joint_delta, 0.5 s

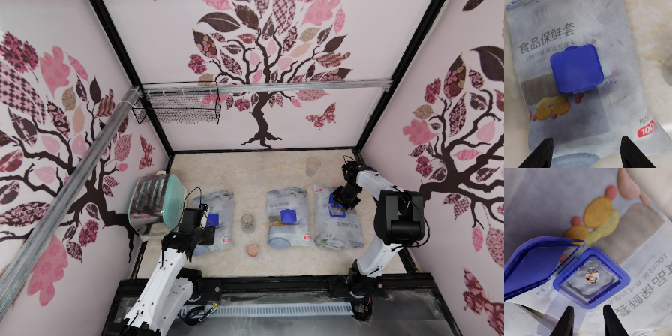R joints -5 102 69 -58 -2 46, 312 -324 70, 0 4 -100, -78 -62 -2, 27. L joints -9 44 29 -46 0 -1, 197 273 104, 49 -7 -87, -16 -99 -1, 60. Camera -139 61 914, 64 1 -77, -2 -100 -3

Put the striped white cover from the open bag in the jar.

R502517504504525508499 L500498498502504501501
